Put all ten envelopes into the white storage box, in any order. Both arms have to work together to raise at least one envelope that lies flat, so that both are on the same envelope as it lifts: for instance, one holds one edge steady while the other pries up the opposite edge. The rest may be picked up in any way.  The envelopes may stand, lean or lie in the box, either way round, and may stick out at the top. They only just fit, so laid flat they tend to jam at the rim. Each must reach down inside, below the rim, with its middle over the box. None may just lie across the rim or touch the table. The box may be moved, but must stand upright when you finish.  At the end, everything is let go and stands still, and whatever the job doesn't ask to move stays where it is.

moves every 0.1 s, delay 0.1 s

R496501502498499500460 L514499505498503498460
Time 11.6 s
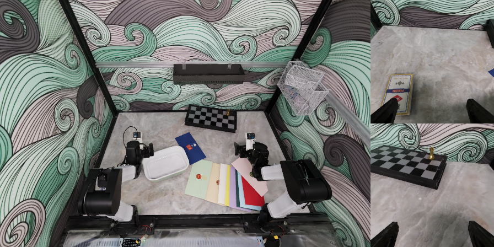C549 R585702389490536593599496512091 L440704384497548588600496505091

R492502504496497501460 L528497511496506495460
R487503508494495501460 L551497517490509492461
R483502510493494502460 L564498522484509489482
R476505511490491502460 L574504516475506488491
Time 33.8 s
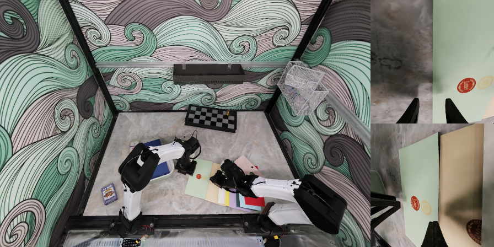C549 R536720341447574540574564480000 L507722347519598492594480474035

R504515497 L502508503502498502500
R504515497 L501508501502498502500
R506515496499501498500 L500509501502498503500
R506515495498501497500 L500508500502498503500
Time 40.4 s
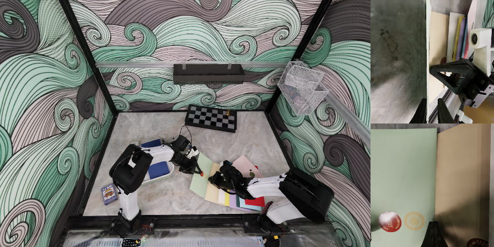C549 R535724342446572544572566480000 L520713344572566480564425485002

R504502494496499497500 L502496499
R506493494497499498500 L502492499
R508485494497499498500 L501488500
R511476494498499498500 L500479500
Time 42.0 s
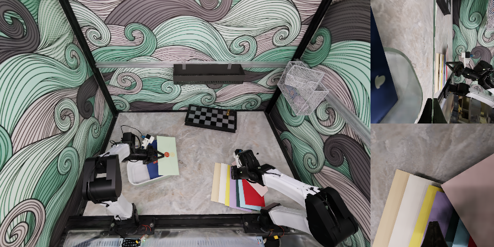C549 R568717351480588542598515516000 L470695360589540524542409494002

R548479522508467467500 L451476505531489496499
R550480522504466467500 L470486500532495503499
R552482523501466467500 L480493497532499507499
R555484523498464468500 L489501493529501509499
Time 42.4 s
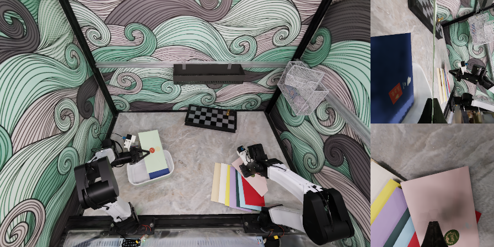C549 R584715355496591541589484543000 L454692362585529544542412478002

R557486523496464469500 L493506489525501509499
R556488522495464472500 L497508491518501506499
R554489521494464475500 L498507496513501503499
R548490519494466479500 L498505501509501502499
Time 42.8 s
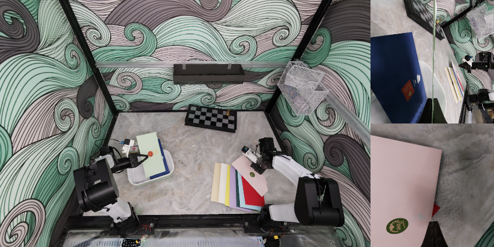C549 R604715360513594533562467571000 L452697359583528549549422461002

R543490518494469482500 L498506501506500500499
R533490516496473485500 L498506500503500499499
R527489515498478488500 L499504499
R517488514501484492500
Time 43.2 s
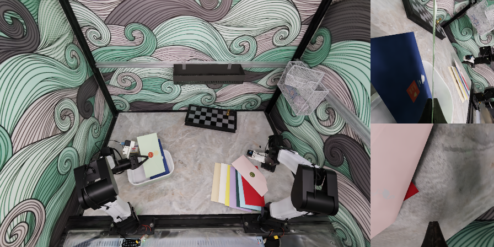C549 R616717361519594527538468587000 L452699359583527549550425458002

R510487514503490495500 L499498499
R506486515505494498500 L499497499
R505486515506496499500 L499497498
R505486515506498499500 L500498498
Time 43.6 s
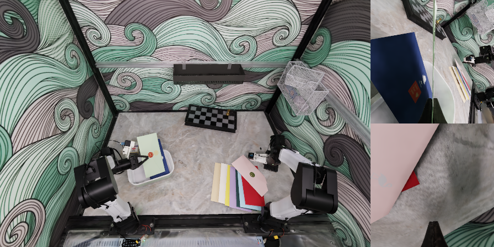C549 R617717361520594526530469590000 L452699360582527550551425456002

R505486515506498499500 L500498498
R504488513505499500500 L501499498
R502492508504500500500
R500496504
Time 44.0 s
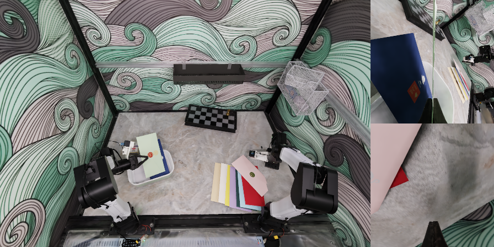C549 R619714364521593530529465589000 L452699359583525550550425456002

R498499502
R498499501
R498499501
hold
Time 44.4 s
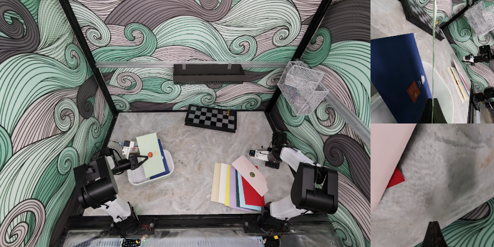C549 R619714365521593531529464589000 L452699359583525550549425456002

hold
hold
R498502500500500500540 L502497498500500500536
R496505500501500500540 L504493496500500500536
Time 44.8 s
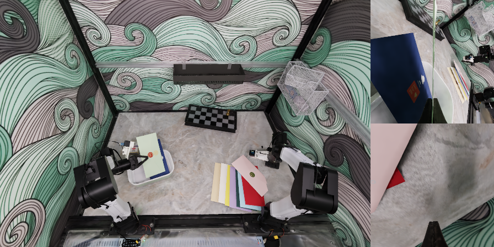C549 R618714365521593531529464589014 L452699359583525550549425456013

R497509500500500500540 L502498500497492510523
R497514498500500500540 L499502504494484520500
R497520496499500501540 L492508509491476528500
R496525496498500501525 L483511517490472533500
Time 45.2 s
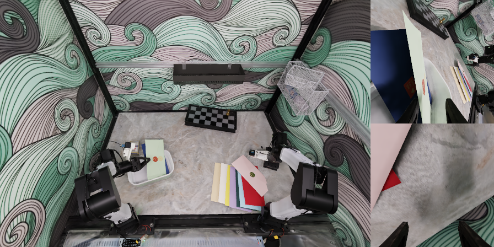C549 R619715366521592533528462588081 L454698356575537555562430464036

R495524488496500501510 L475512516489469532500
R494522479495501502500 L471511512488468532500
R493515472494501502500 L471504503490470528500
R493508469493502502500 L473498496491473525500
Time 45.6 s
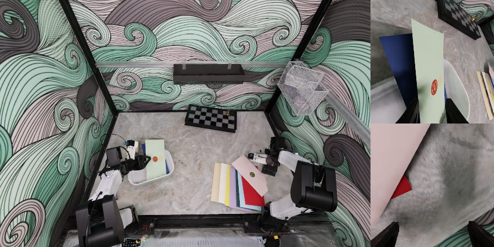C549 R618720363520593531529464589090 L452700358550558564583447482036

R493504468493502503500 L475487487492476520500
R492506464490503504500 L479476482494480517500
R492509461488503504500 L483467488496485512500
R493511458487504505500 L486465495498489508500
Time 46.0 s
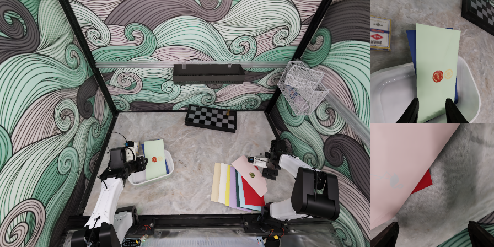C549 R616719357519594528529467590090 L448696353528570566593462501036

R493513457485505505500 L489473500498492505500
R493513456484505506500 L492478501498494504500
R492515455483505507500 L494485502499495503500
R491516452482506507500 L495488504501496503500
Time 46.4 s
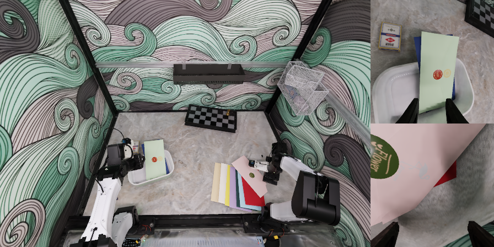C549 R616720349517596520533475591090 L446689351523573565594466506036

R488517450480506508500 L495491505502496503500
R485519447477505510500 L495491506503496503500
R481519452478504509500 L495490507503497503500
R476520455479502509500 L495490508504497503500
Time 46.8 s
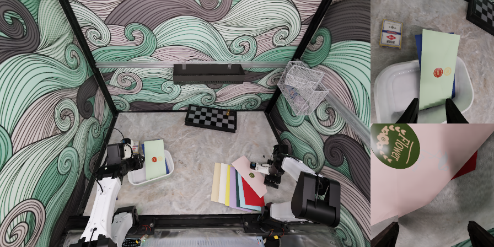C549 R616721344515598513538482591090 L446689350522574563594466508036

R472520459481501508500 L496489508504497503500
R470520461482500507500 L497492506503498502500
R468520462483500507500 L498494505503499501500
R468519463484501508500 L498496504
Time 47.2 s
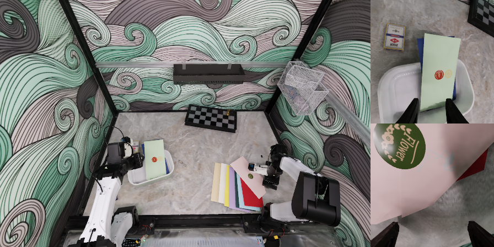C549 R613722343516598510537485592090 L445687351519574565594468509036

R467519464485501508500 L499497503
R467518466485501509500 L499498502
R466517467486500509500
R467516469486501509500
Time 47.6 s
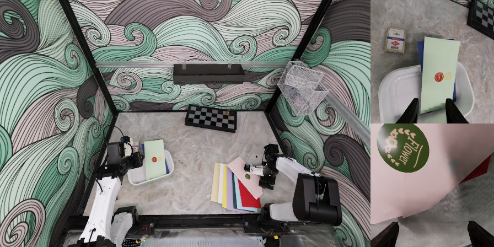C549 R608722342517598509534486593090 L445686352519573566594468509036

R467516471486500509500
R468516473487501508500
R470516475488500508500
R471516477488500507500
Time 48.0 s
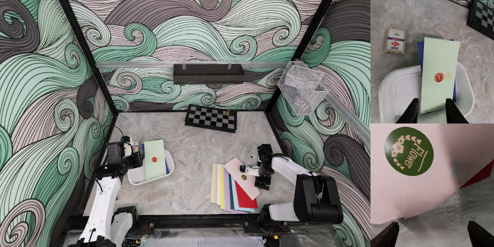C549 R602722341515599507531488594090 L445686352518573566594468509036

R472516478488500507500
R472515480489500507500
R473515481490500507500
R473515482490500506500
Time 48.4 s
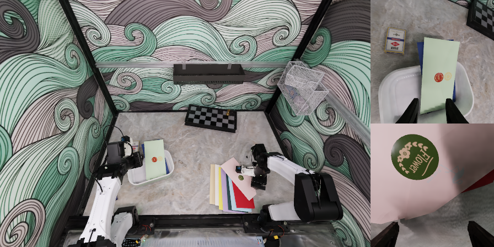C549 R597722341515599506528490596090 L445686352519573566594468508036

R472515483491500506500
R473515484491500506500
R473515485492501506500
R474515486492502506500
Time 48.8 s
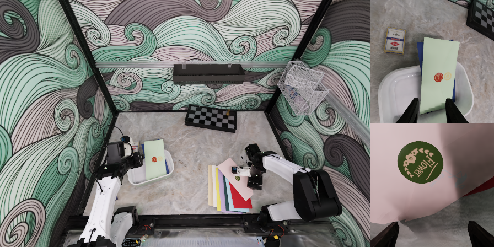C549 R592722341515599504524492597090 L445686352519573566594468508036

R474514487492502506500
R475514488493502506500
R474514489493502506500
R474514491494502506500
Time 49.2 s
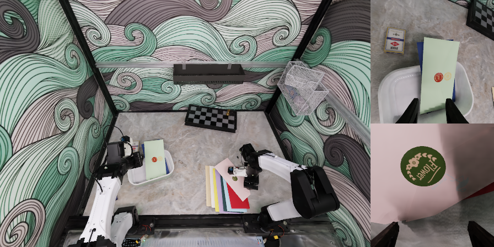C549 R586722340515599503521494598090 L445686352519573566594468508036

R474514492494503505500
R474514493495503505500
R474513494495503505500
R475513495496503506500
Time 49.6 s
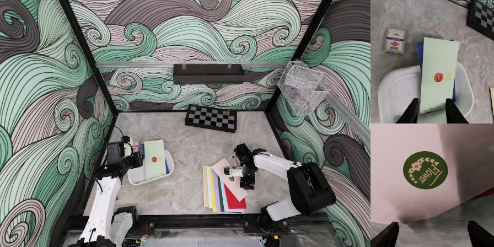C549 R582723340515599501520496598090 L445686352519573566594468508036

R475513496496504506500
R474513497497504506500
R473513498497503506500
R472513500498503506500
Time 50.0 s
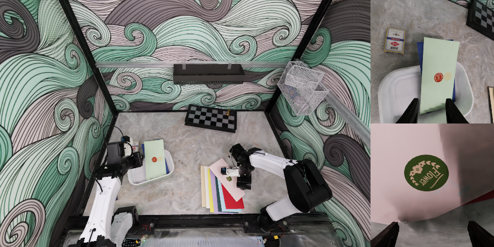C549 R578723340515599499519498598090 L445686352519573566594468508036

R473513500498504506500
R472513501498504506500
R472513502499504506500
R472512503499504506500
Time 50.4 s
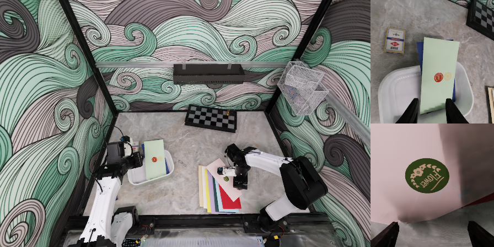C549 R573723340515599498519499598090 L445686352519573566594468508036

R472512504500504506500
R471513504500504506500
R471512505500504506500
R471512506500504506500
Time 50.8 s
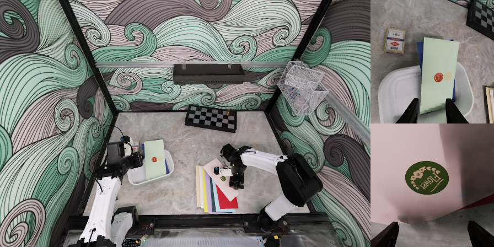C549 R569723340515599498519499598090 L445686352519573566594468508036

R472512506500504505500
R472512506501504505500
R472512506501504505500
R472513507501503505500
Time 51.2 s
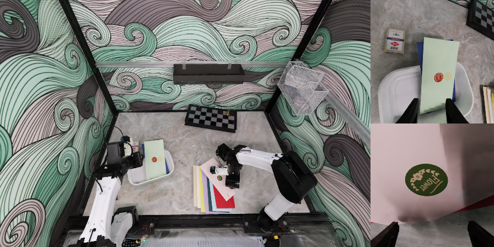C549 R564723341514599497520500598090 L445686352519573566594468508036

R473513507501503505500
R473513507501503504500
R473513507501503504500
R472513507501503504500
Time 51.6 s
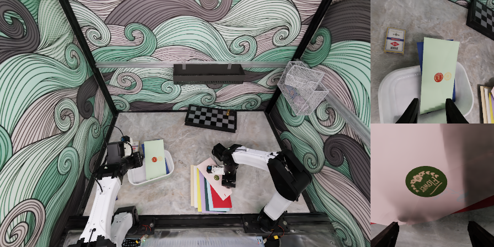C549 R559723341514599497520501598090 L445686352519573566594468508036

R473513507501504504500
R473513507501504504500
R478513506501503504500
R484513505502503503500
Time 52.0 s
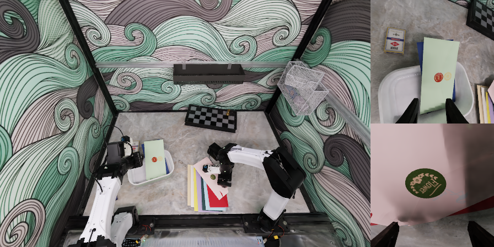C549 R555723342513599496520501598090 L445686352519573566594468508036

R488513504502503503500
R489513504501502503500
R489513504501502503500
R489513504501502503500
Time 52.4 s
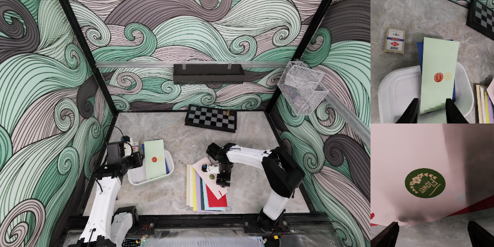C549 R554723342513599496521501598090 L445686352519573566594468508036

R489513504501502503500
R489513504501502503500
R492503503501502503500
R495492502501502503500
R501483505501502503500
R508473508502502502500
R515475512508499499500
R522482513513497495500
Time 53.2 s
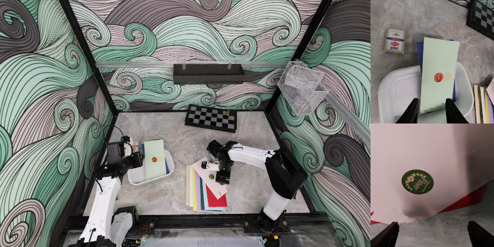C549 R552718346508600500523498597090 L445686352519573566594468508036

R525490512517494492500
R528496515520494490500
R528497520522493490500
R526495525524494490500
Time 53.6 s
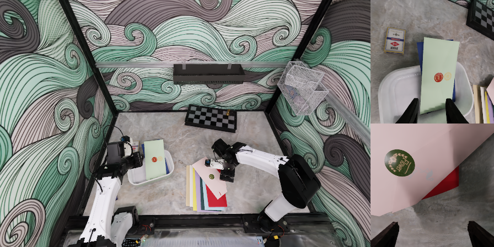C549 R557714349509598517519482597090 L445686352519573566594468508036

R520496521519495492500
R513496515512497494500
R508498509507499495500
R508500505504500496500
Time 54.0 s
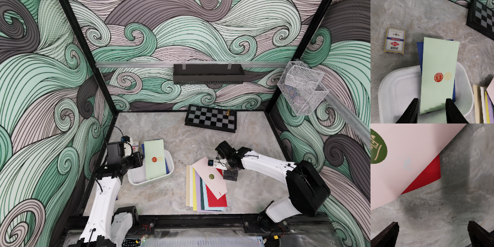C549 R561713354511594533513466593090 L445686352519573566594468508036

R508501502502500496500
R508501500501500496500
R508501499501500496500
R506501499
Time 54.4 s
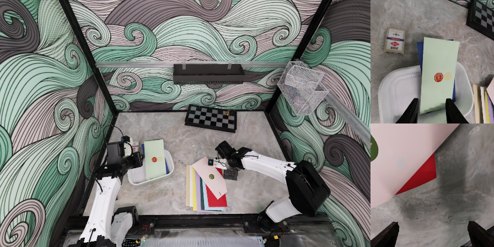C549 R562713355514593535512463592090 L445686352519573566594468508036

R504500499
hold
hold
hold
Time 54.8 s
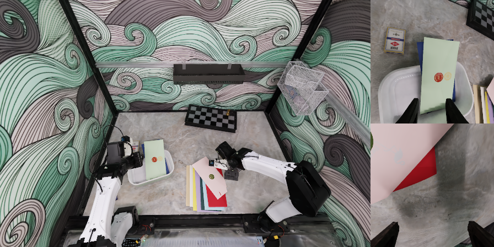C549 R563713354515592535512463592090 L445686352519573566594468508036

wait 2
R499507500
R499513500
R500518500
R499521500
R498522501
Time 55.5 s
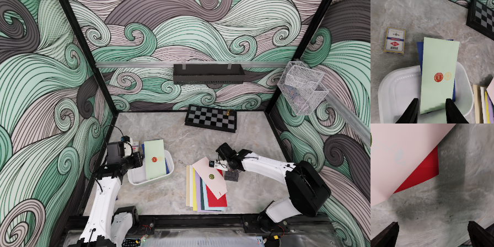C549 R563716354515592536512462592090 L445686352519573566594468508036

R498522502
R498519502
R498516502
R498511501
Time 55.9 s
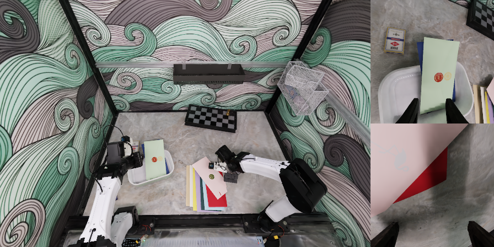C549 R563720354515592536512462592090 L445686352519573566594468508036

R499509501
R499509494496501501500
R499509488494501501500
R499510483491502501500
R500510478489503502500
R500511473486504502500
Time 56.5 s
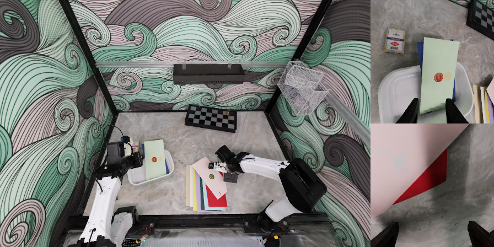C549 R563720354515592536512462592090 L445686352519573566594468508036

R500512468482504503500
R501513465480504503500
R501514463478505503500
R502514463477505503500
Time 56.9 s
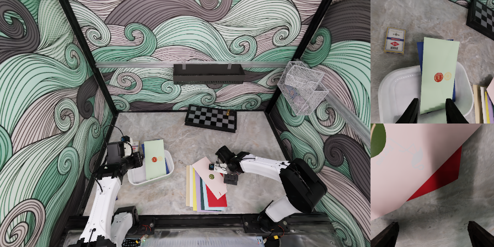C549 R563721350513595528515470594090 L445686352519573566594468508036

R502515463477506503500
R500514464477506503500
R499514464478505503500
R495514467480504502500
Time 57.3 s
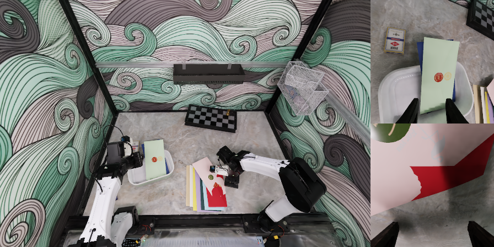C549 R563723344510599513520485597090 L445686352519573566594468508036

R491514471483502501500
R488513474486501500500
R485513475488500500500
R482512477489499500500
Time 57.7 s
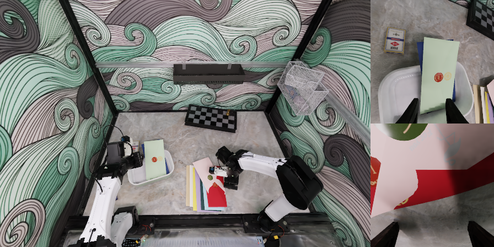C549 R561724341510599507521491597090 L445686352519573566594468508036

R500500500500500500500
R500500500
R503500501
R500501499
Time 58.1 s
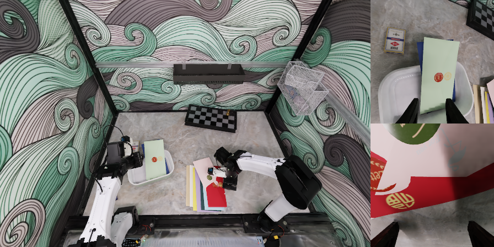C549 R561724341509599507521491597090 L445686352519573566594468508036

R496508487493500500500
R493514476487501500500
R489513476487500500500
R485512478488499500500
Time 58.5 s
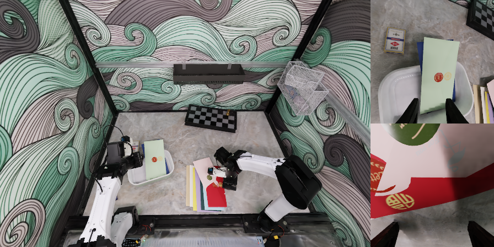C549 R560724340509599507521491597090 L445686352519573566594468508036

R482511480489498500500
R481510483490498500500
R480509486492498500500
R479508488493498500500
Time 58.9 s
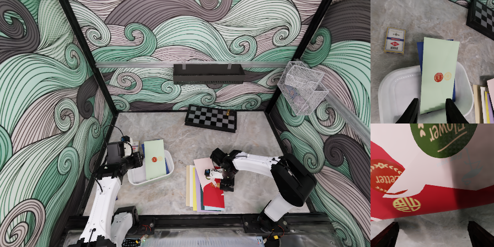C549 R556724338510599503517495598090 L445686352519573566594468508036

R478508489494497500500
R478508491494497500500
R478508492494496501500
R477508493495496501500
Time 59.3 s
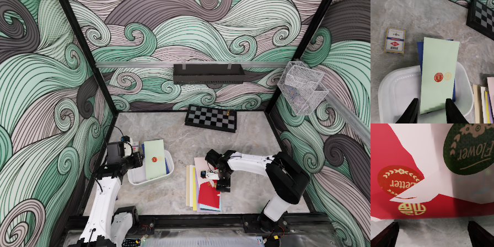C549 R551724337511599502513497599090 L445686352519573566594468508036

R476507493495495501500
R475507493495494501500
R475507494495494501500
R476507494495493501500
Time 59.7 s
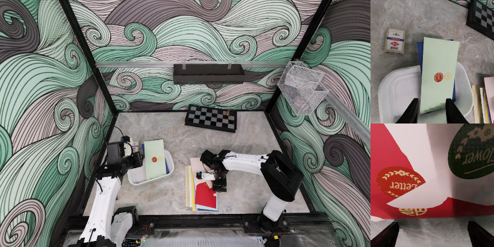C549 R545724337511599502507497600090 L445686352519573566594468508036

R476507493495493501500
R476507493495493501500
R476507492495494501500
R477508493495495500500
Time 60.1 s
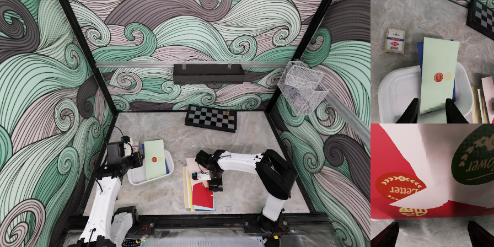C549 R540724337510599503501497600090 L445686352519573566594468508036

R478508492495497500500
R478508492495498500500
R483508492495499500500
R488508491495500500500
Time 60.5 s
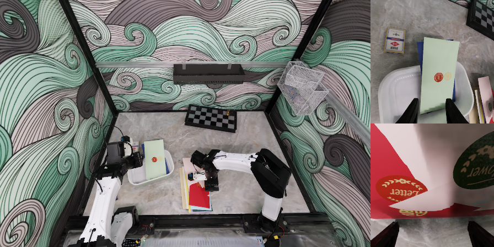C549 R535724338510599503497497600090 L445686352519573566594468508036

R492509491495501500500
R493509491495501500500
R493509491495501500500
R493509491495500500500
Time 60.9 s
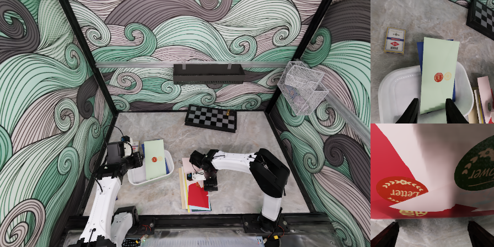C549 R534724338510599503497497600090 L445686352519573566594468508036

R494508491496500501500
R494508491496500501500
R494508491496500501500
R495508492496500501500
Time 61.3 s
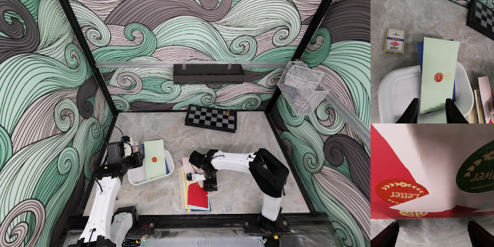C549 R534724337511599503498497600090 L445686352519573566594468508036

R495508493496500501500
R495508493496500501500
R501506493496500501460 L505501501498501499524
R506504492496500501460 L509502503496502498524
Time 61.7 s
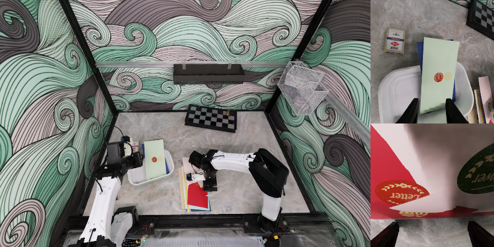C549 R534724338510599503498497600081 L445686352519573566594468508041

R512499491495499500460 L517504506492504498513
R519493493496499499460 L523505508490505497500
R522482495498499499460 L530508510487506499500
R525470497499500499477 L533510511485505500500
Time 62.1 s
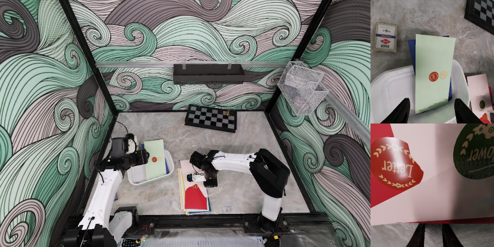C549 R536724336509600500498500600004 L451688355524578557594467505059

R518472496500506502500 L537513513483506503500
R512479495501513504500 L538515514482505506500
R507488494502523508500 L539516513483504509500
R505493493502531511500 L538516512484504511500
